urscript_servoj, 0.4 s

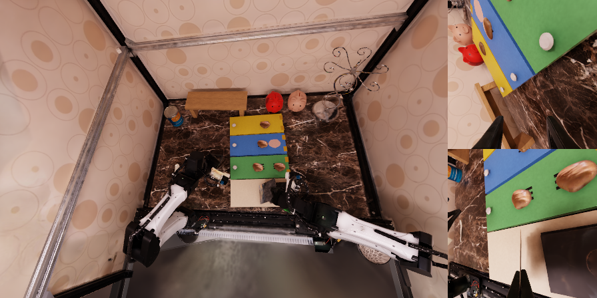R joints 74 44 31 -34 20 77, 139 -99 139, 54 48 -69, -8 -79 -61, 2. L joints -22 62 32 -11 13 108, 282 155 128, 60 -47 -65, -44 48 -76, 46. Camera 0 0 962, 37 15 -92, 5 -99 -14
servoj([1.2875, 0.7748, 0.5471, -0.5918, 0.3489, 1.3384]) # right
rq_move(250) # right
servoj([-0.3775, 1.0865, 0.5627, -0.1983, 0.2276, 1.8807]) # left
rq_move(131) # left

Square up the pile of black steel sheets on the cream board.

servoj([1.4058, 0.9811, 0.3410, 0.1606, 0.4142, 1.6068]) # right
rq_move(255) # right
servoj([-0.0782, 1.1813, 0.4717, 0.3107, 0.3563, 1.7196]) # left
rq_move(93) # left
